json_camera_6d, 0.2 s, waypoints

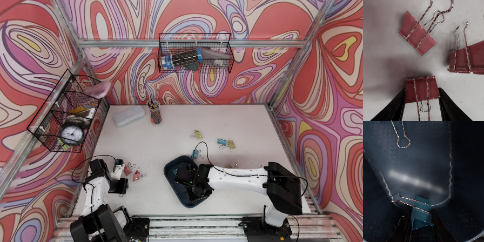R 70 340 801, -2 59 81, 94 -26 21, 30. L -295 319 851, 10 39 91, 99 2 -12, 50. Camera 884, 0 -64 -77
{"right": {"position": [0.070, 0.340, 0.801], "rotation": [-0.332, -0.765, 0.552, 0.943, -0.256, 0.213], "gripper": 0.030}, "left": {"position": [-0.295, 0.319, 0.851], "rotation": [0.070, -0.920, 0.386, 0.992, 0.024, -0.122], "gripper": 0.050}}

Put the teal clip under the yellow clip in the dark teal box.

{"right": {"position": [0.070, 0.340, 0.801], "rotation": [-0.332, -0.763, 0.554, 0.943, -0.256, 0.213], "gripper": 0.014}, "left": {"position": [-0.292, 0.315, 0.859], "rotation": [0.070, -0.934, 0.350, 0.989, 0.020, -0.146], "gripper": 0.034}}
